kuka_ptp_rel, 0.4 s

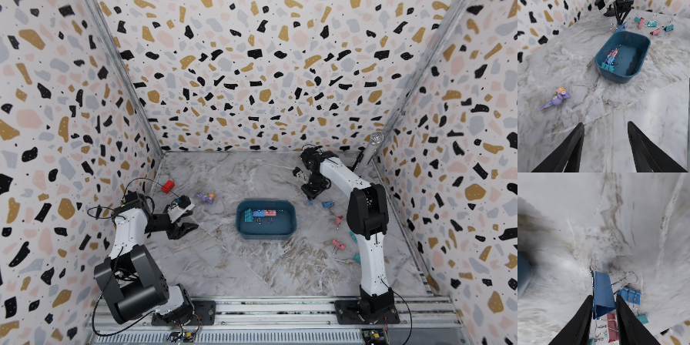R joints 18 131 113 -72 5 -22, 430 -179 63, 5 -8 -100, 63 -77 9, 28. L joints 28 82 56 -63 53 88, 265 296 153, 39 -70 -59, -87 -49 0, 59. Camera -123 74 891, 64 -2 -77, -1 -100 2

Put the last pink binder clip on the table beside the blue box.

R: PTP_REL {A1 0.04, A2 0.08, A3 -0.08, A4 0.11, A5 -0.05, A6 0.03}
R: GRIP(47.1)
L: GRIP(60.0)
